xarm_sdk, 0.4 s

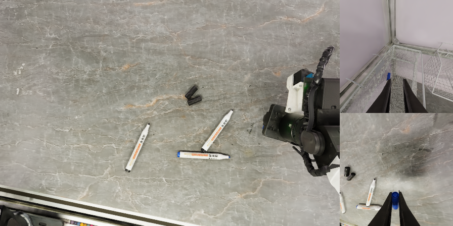R 353 -206 59, 22 21 -95, -5 -97 -23, 13. L 575 505 410, 90 32 -31, 34 -94 0, 22. Camera 233 9 748, 13 2 -99, 20 -98 1
right.set_servo_cartesian([353.1, -206.4, 59.2, -166.7, -11.7, -5.6])
right.set_gripper_position(123)
left.set_servo_cartesian([574.9, 504.6, 409.7, 179.6, -72.0, 20.0])
left.set_gripper_position(207)

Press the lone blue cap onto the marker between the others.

right.set_servo_cartesian([381.9, -187.8, 84.2, -144.5, -14.8, -20.5])
right.set_gripper_position(0)
left.set_servo_cartesian([574.9, 503.6, 408.6, 179.5, -71.7, 19.8])
left.set_gripper_position(199)
